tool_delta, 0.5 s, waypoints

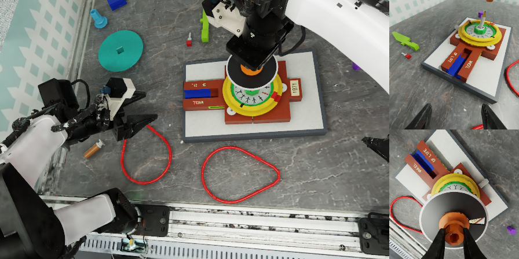R 12 506 311, -16 98 13, 67 1 74, 22. L -238 603 272, 78 47 42, 47 2 -88, 58. Camera 712, -19 93 32, 98 20 0

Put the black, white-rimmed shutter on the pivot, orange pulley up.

R500501510499497501478 L500500500500500500501
